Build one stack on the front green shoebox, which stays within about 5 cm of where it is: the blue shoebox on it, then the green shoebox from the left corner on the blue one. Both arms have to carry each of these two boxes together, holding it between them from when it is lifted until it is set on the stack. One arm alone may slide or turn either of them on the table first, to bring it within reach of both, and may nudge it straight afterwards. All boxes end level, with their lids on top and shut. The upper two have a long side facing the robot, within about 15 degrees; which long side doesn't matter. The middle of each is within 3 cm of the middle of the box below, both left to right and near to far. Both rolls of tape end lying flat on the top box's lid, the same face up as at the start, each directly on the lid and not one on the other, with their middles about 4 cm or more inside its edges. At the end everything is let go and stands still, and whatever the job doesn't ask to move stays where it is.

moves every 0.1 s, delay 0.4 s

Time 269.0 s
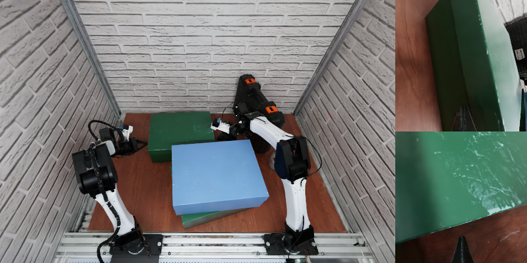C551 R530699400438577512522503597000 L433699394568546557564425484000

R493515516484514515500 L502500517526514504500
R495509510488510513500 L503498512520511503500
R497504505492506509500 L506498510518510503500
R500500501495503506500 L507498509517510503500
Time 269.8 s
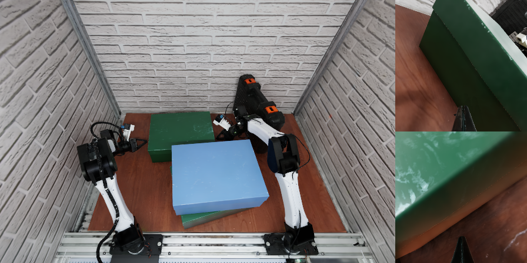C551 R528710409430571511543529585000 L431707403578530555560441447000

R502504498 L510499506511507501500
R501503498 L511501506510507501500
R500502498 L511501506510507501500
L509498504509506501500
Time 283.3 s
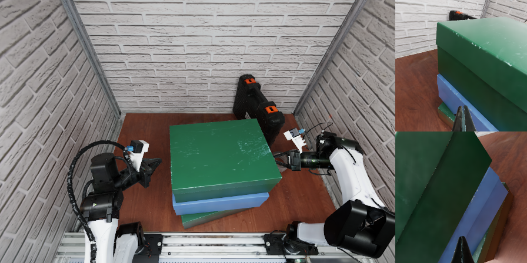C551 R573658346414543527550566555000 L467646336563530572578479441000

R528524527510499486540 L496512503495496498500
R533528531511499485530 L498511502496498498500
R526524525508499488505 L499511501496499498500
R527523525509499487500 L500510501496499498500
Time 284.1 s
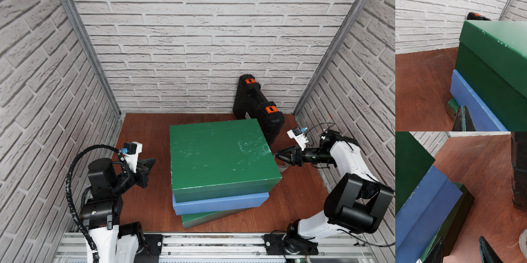C551 R587672359422553534560547564044 L462648337553532579585477453000

R529524526509499486500 L500498500
R534527531510499486500
R528523525507499488500
R528524527507499487500
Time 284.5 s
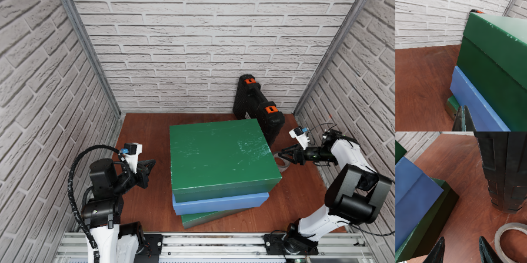C551 R595678366426556538564538567044 L462649337552533579585475454000

R528525528508498486500
R531528531509499486500
R527525526507499488500
R522524523506499488500
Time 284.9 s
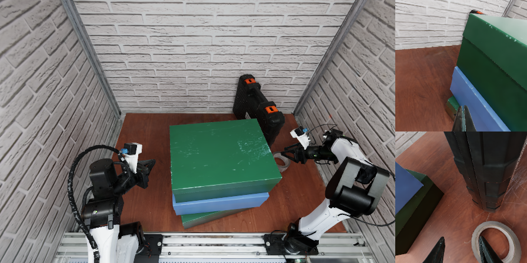C551 R602684372431559542566527570044 L462649337552532579585475454000

R517521521506498488500
R515522520505498489500
R513522518504498490500
R511520516503498491500
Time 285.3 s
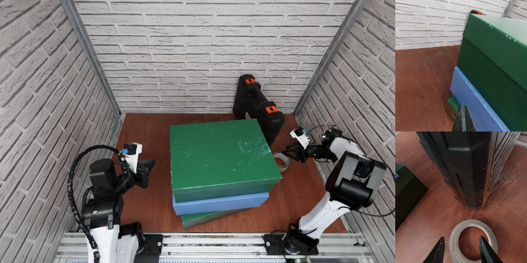C551 R608691378435562545567517573044 L462649337552532579585475454000

R510516514503498492500
R509514514503499493500
R508514513502499493500
R507515513502499493500
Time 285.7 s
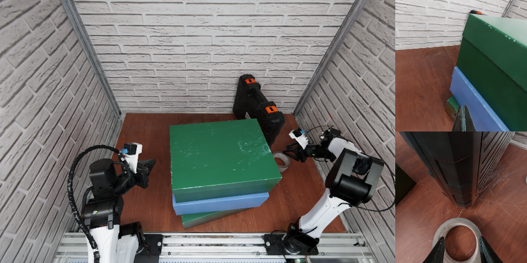C551 R611696381438564546566510574044 L462649337552532579585475454000

R507515512502499493500
R505513511501499494500
R504511509500499495500
R503509507500499496500
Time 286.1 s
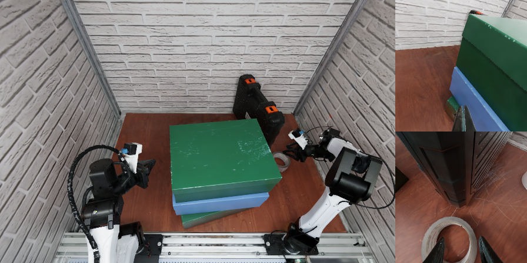C551 R613698383440565547566506575044 L462649337553532579585475454000

R502508507500500496500
R502508507500500497500
R502508506499500497500
R501507505
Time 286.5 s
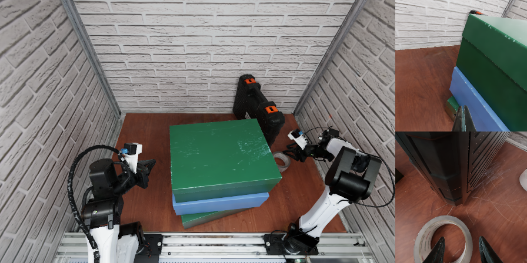C551 R613699384441565548565504576044 L462649337553532579585475454000

R501505504
R501501502
hold
hold
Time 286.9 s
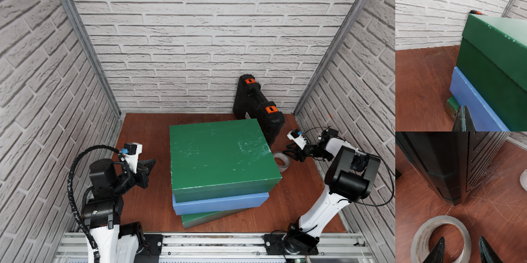C551 R614701385442567547565503576044 L462649337553532579585475454000

hold
hold
R500508502
R499517503
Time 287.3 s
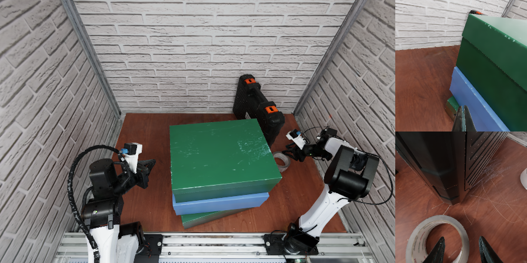C551 R614701385443568547565502576044 L462649337553532579585475454000

R499525503
R498529501
R497527497
R497524496
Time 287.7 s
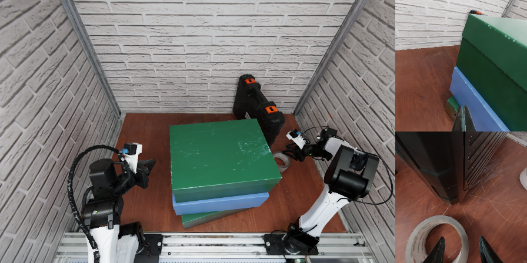C551 R614702386443568547565502576044 L462649337553532579585475454000

R497516497500500501494
R497510497500500501494
R497507496499499501488
R496506495499499501488
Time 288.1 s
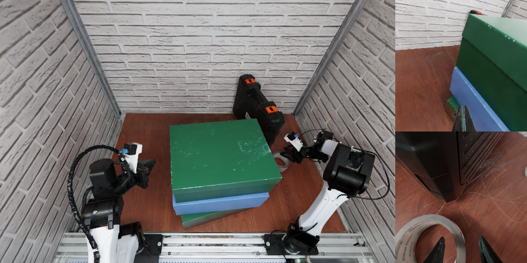C551 R614710387443568547565502576044 L462649337553532579585475454000

R496506495498499501488
R496505495499499501488
R496505495499499501488
R497505495499500501489
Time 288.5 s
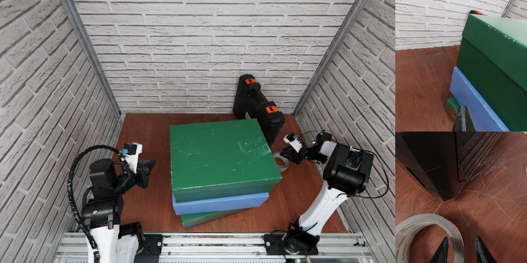C551 R615711388444567548565501576029 L462649337553532579585475454000

R498503498499500500491
R499503498499500500495
R499503497499500500495
R499493497499500500495
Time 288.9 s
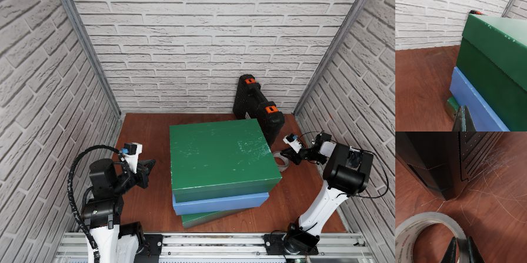C551 R614711387443567547565502576016 L462649337553532579585475454000

R499483497499500500504
R499463498
R499443498
R500444501
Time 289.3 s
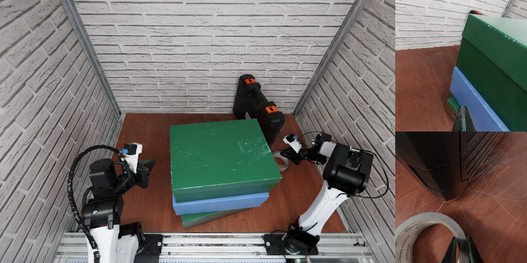C551 R614711387443567548565502576016 L462649337553532579585475454000

R501451504504500499500
R500467502504500499500
R499478500
R500479502503500499500
R501479503504500499500
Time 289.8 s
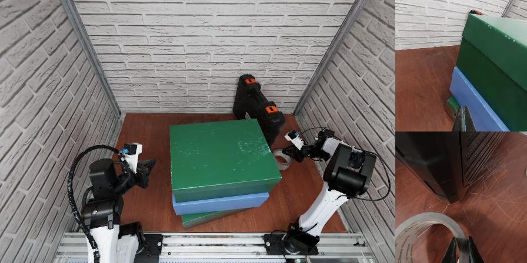C551 R614703387443568546565504576016 L462649337553532579585475454000

R501480504504500499500
R502482505504500499500
R501489504503500499500
R500496501
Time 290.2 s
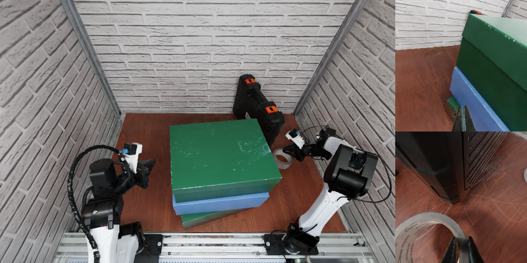C551 R613702385442568545565506575016 L462649337553532579585475454000

hold
hold
hold
hold
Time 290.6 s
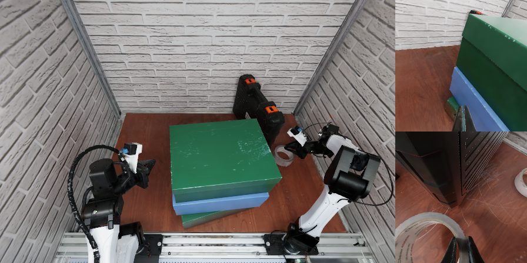C551 R614697387444568547565502576016 L462649337553532579585475454000

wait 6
R500485496501501502500
R501469493502502503500
R498448490503503504500
R495432489504504505500
R492425490503505505500
R488424490502505505500
R482429489500505505500
R478433488498505505500
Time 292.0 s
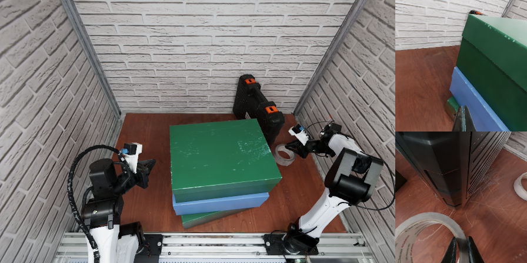C551 R612687384443566549566501575016 L462649337553532579585475454000

R473436487497504505500
R470436487497504504500
R470438485498505503500
R471439484498505503500
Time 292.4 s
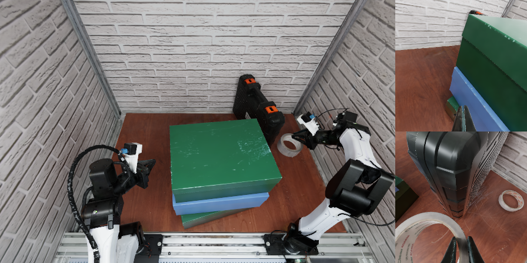C551 R609663382444562555569498572016 L462649337553532579585475454000

R470442482498506502500
R470444482498506502500
R467450480497506502500
R466452479497506501500
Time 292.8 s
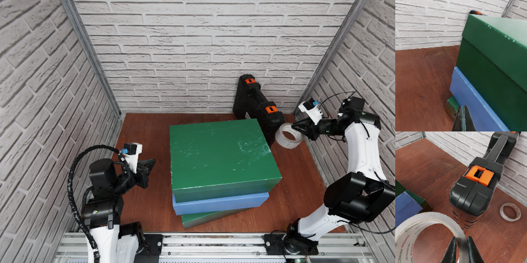C551 R598642378442559556569499572016 L462649337553532579585475454000

R462458478497505501500
R459463477497505500500
R461474479497504500500
R466481483497505499500
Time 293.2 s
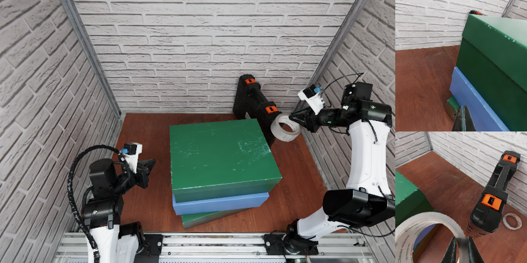C551 R585624373441557557569499572016 L462649337553532579585475454000

R472487488497505498500
R472490492498505497500
R471492494499504497500
R470495495499504497500
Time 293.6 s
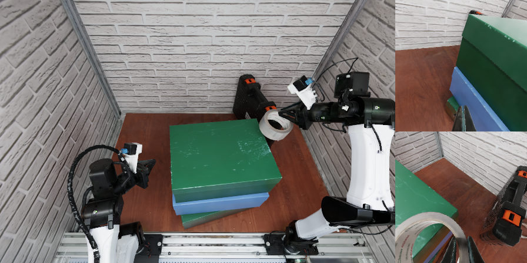C551 R568613363438557554566501575016 L462649337553532579585475454000

R470497496499505496500
R470498497499505496500
R473500500500506496500
R485501509500507496500
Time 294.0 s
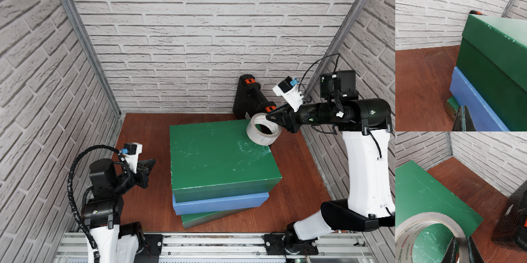C551 R555611357436560548562504578016 L462649337553532579585475454000

R492509515500508495500
R495513517500509495500
R493516515500507495500
R493511514502506496500
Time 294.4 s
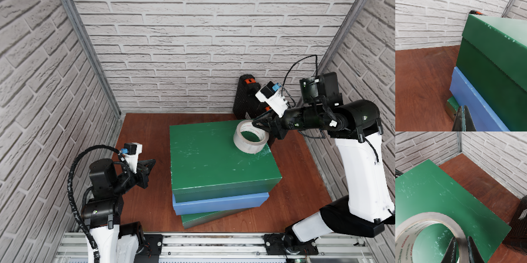C551 R544611349436563543559504581016 L462649337553532579585475454000

R496499515506506498500
R499496516507506500500
R500496516508506501500
R501498516508506501500
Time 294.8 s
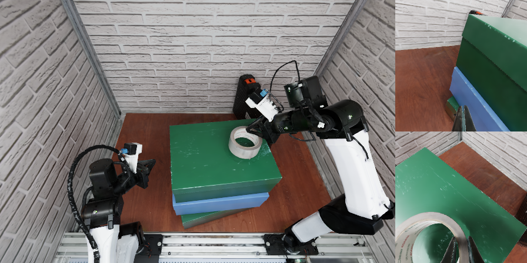C551 R541619349441571539561507579016 L462649337553532579585475454000

R500497516508505501500
R499496516508504502500
R499496517508504501500
R499496517507504501530
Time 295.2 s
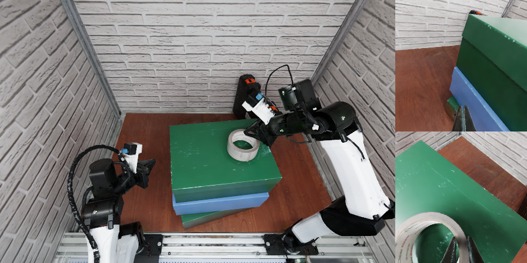C551 R541622349443572540562506578016 L462649337553532579585475454000

R498496517506504501530
R499495516506504500519
R499495515505504500500
R500495514505504500500
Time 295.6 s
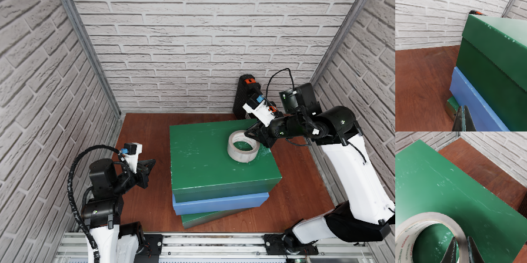C551 R541622349442571541562505578026 L462649337553532579585475454000

R500496513505504500500
R500497510504503500500
R500499507
R500502503
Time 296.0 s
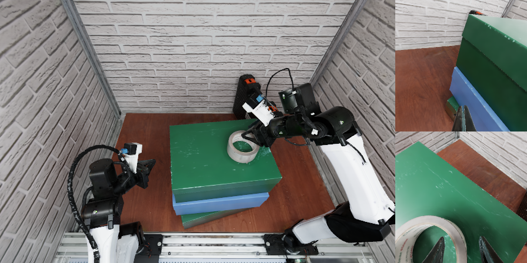C551 R541622351443569543563504577044 L462649337553532579585475454000

R500502502
R500503501
R500503500
R500503500
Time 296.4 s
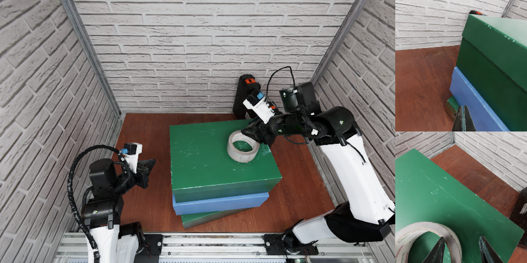C551 R541620353443567548565501576044 L462649337553532579585475454000

R500503499
R500502499
R500502499
R501502499
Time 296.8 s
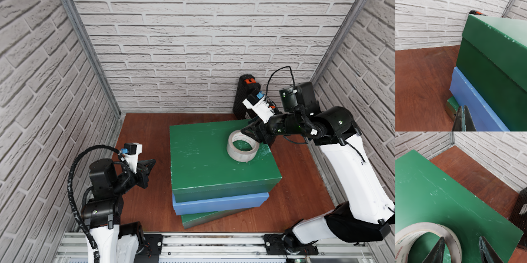C551 R541620353443567548565501576044 L462649337553532579585475454000

R500502499
R501502499
R501496499
R501490499
R501478499
R500468498
R511478508499502499500
R522496517498504498500
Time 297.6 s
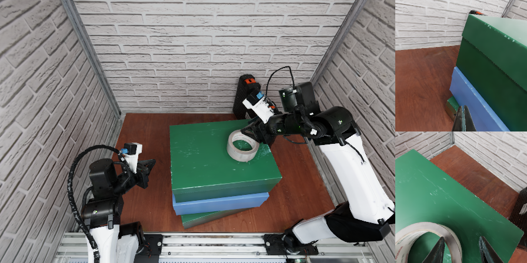C551 R541620354444568548565501576044 L462649337553532579585475454000

R524512515495504497500
R525512520497503498500
R522509523499501499500
R524508530500502500500
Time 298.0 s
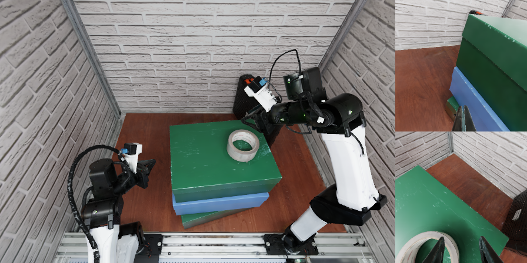C551 R542610358444565551567499574044 L462649337553532579585475454000

R517506523
R516504523502500501500
R518501525504500502500
R524502531504501502500
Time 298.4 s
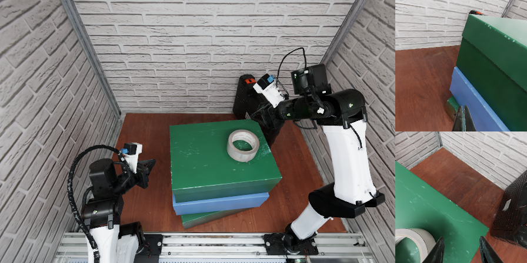C551 R552615365451569553573500568044 L462649337553532579585475454000

R518501527504500502500
R517502528504499502500
R519500528505499502500
R525500532506501502500
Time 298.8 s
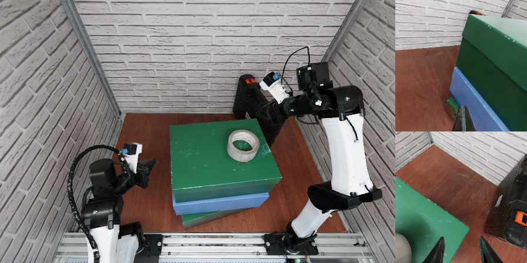C551 R560617372454570555577500564044 L462649337553532579585475454000

R519498526506500502500
R518498525507500502500
R521498526507500502500
R528502531507501502500
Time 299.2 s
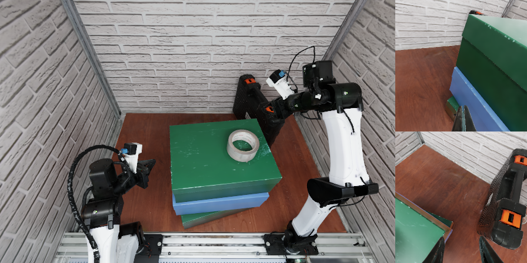C551 R568621381456570556579500561044 L462649337553532579585475454000

R521501526506500502500
R520503527505499502500
R522504527505499502500
R528505531506500502500
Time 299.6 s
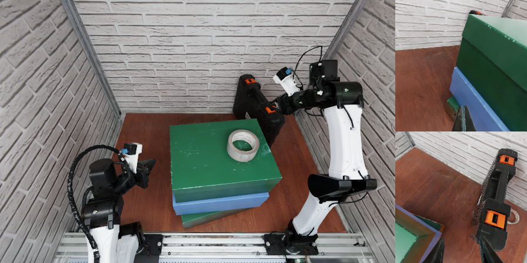C551 R576623388459568561582499557044 L462649337553532579585475454000

R523501525506500501500
R521499524507499501500
R522500525508499501500
R527502529508500502500
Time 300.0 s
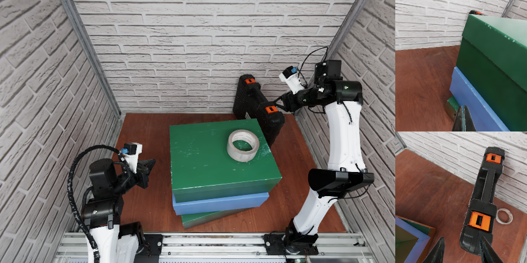C551 R584627396460568562584499554044 L462649337553532579585475454000

R524502524507500502500
R522507525506499502500
R522509526506499501500
R526512530506499501500
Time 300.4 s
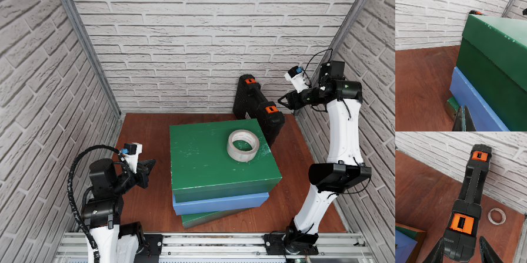C551 R592630403462566565586498551044 L462649337553532579585475454000

R522511524505499501500
R520514525505499501500
R518512524506498501500
R521516528506498501500
